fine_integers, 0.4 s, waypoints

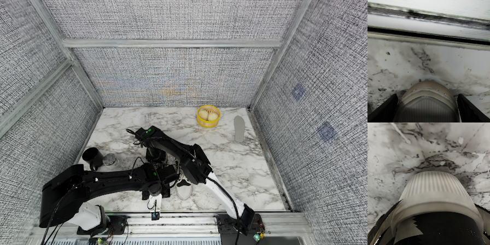R 297 90 26, -6 1 -100, 6 -100 -1, 44. L 121 73 25, -1 2 -100, -10 99 2, 78. Camera -59 -53 800, 64 -1 -77, -1 -100 0
29656,9010,2610,-31310,-1002,900,4352,12094,7270,2547,1605,-31264,-314,7780

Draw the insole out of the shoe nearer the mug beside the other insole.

29600,8779,1552,-31444,-1035,984,0,12088,7336,2555,1686,-31260,-361,6778
